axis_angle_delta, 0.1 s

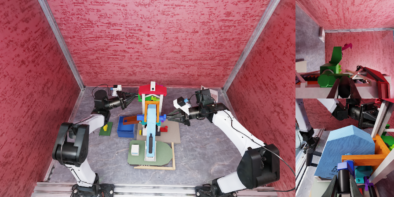R 294 -72 266, 1 93 -36, 100 -2 -3, 19. L 432 121 264, 46 -89 0, -1 0 100, 17. Camera -122 37 898, 65 1 -76, 2 -100 1

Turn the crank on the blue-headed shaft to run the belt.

right position: 1.2 0.0 0.2; rotation: 0.08 -0.99 -0.13 0.8; gripper: 1.6
left position: 0.7 0.0 -0.2; rotation: 0.07 0.58 0.81 1.1; gripper: 0.0
